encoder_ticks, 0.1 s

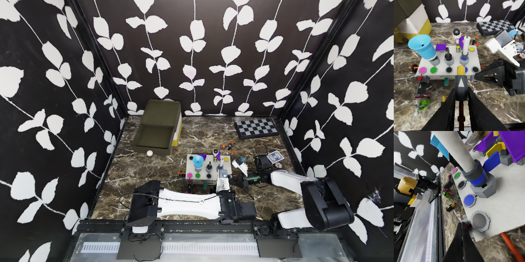R joints 12 82 29 -15 -64 -23, 198 -110 93, -1 91 -40, 72 -27 -64, 0. L joints -88 104 83 -62 -53 -82, 147 -43 176, 79 -3 -62, -4 -100 1, 22. Camera -118 68 886, 63 -1 -77, 0 -100 1
2189,2981,2373,1872,1319,1791,0,1048,3233,2990,1337,1449,1111,22

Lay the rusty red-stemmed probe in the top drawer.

2191,2980,2375,1860,1341,1792,0,1098,3148,2967,1331,1491,1206,11
